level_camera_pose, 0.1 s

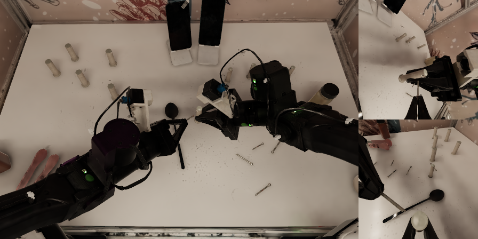R 50 559 287, -84 51 21, 25 0 97, 13. L 3 523 248, 70 33 63, 56 -80 -20, 2. Camera 700, -1 90 44, 100 1 0
R513640322416551521525500597013 L501631312570533563556420480002

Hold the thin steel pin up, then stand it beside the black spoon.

R513640322417551521525500597000 L501629313570531565555419479000
